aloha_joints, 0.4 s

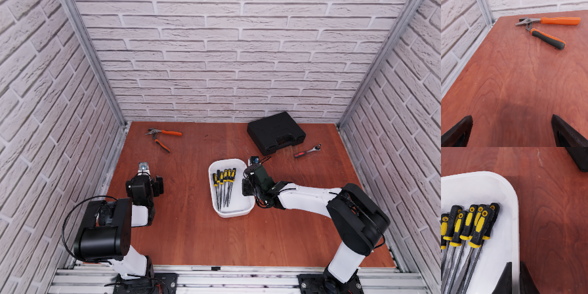R joints 40 101 54 -2 15 29, 362 -55 57, 65 21 -73, 15 -98 -14, 5. L joints 6 91 21 41 -13 6, 371 373 55, 83 30 -47, 24 -95 -19, 85. Camera -118 66 886, 63 0 -78, 0 -100 1
[0.104, 1.585, 0.371, 0.719, -0.230, 0.103, 1.00, 0.704, 1.763, 0.943, -0.028, 0.270, 0.499, 0.06]

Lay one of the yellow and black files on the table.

[0.104, 1.585, 0.371, 0.719, -0.230, 0.103, 1.00, 0.706, 1.763, 0.941, -0.027, 0.279, 0.497, 0.30]
